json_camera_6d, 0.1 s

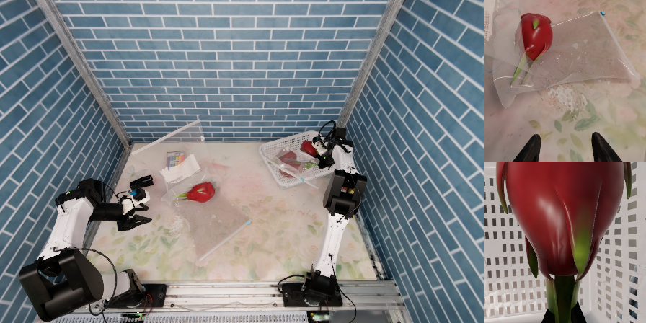R 383 9 1069, -2 27 96, 93 -34 11, 12. L -345 190 784, 63 24 74, 43 68 -59, 50. Camera 889, 0 -64 -77
{"right": {"position": [0.383, 0.009, 1.069], "rotation": [-0.357, -0.902, 0.243, 0.934, -0.339, 0.114], "gripper": 0.012}, "left": {"position": [-0.345, 0.190, 0.784], "rotation": [0.641, -0.694, -0.328, 0.433, 0.680, -0.592], "gripper": 0.050}}

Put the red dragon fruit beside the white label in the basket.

{"right": {"position": [0.384, 0.009, 1.068], "rotation": [-0.358, -0.902, 0.242, 0.934, -0.340, 0.115], "gripper": 0.050}, "left": {"position": [-0.345, 0.190, 0.784], "rotation": [0.641, -0.694, -0.328, 0.432, 0.679, -0.593], "gripper": 0.050}}
